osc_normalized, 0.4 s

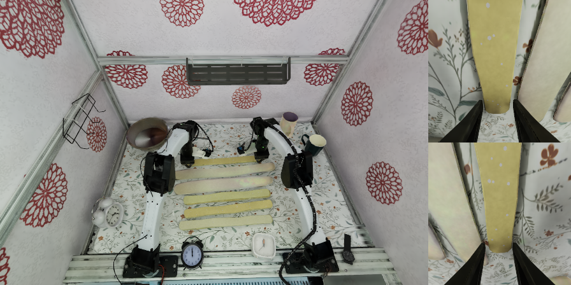R 483 -179 26, 2 -2 -100, 100 5 1, 45. L 462 187 24, 0 3 -100, -100 -5 0, 46. Camera -119 70 892, 63 -2 -77, -3 -100 0

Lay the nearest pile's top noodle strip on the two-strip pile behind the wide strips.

[-0.517, 0.047, 0.275, 0.022, -0.076, 0.001, 0.04, -0.516, -0.001, 0.266, -0.013, -0.078, 0.005, 0.05]
